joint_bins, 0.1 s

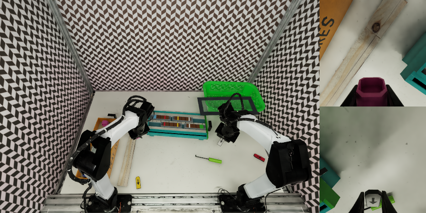R joints 10 89 63 -56 8 49, 294 -273 99, 14 -12 -98, -63 -77 0, 21. L joints -26 97 73 -59 -13 -56, 313 194 108, 20 15 -97, 51 -86 -3, 35. Camera -129 80 883, 63 -1 -77, -1 -100 1

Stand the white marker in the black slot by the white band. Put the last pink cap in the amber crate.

133 124 126 130 133 129 26 135 126 127 129 130 142 64
